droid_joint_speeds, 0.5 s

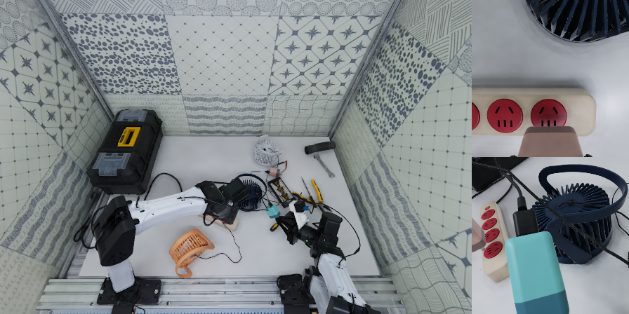R joints -18 49 6 1 -60 -17, 222 -218 100, 60 73 -33, 65 -69 -33, 6. L joints -59 106 83 -53 -11 -31, 243 -16 102, 25 -9 -96, -41 -91 -2, 40. Camera -100 -50 884, 62 0 -78, 0 -100 0

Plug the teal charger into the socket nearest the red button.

[0.00, 0.00, 0.01, -0.01, -0.01, 0.00, 1.00, 0.00, 0.00, 0.00, 0.00, 0.00, 0.00, 1.00]
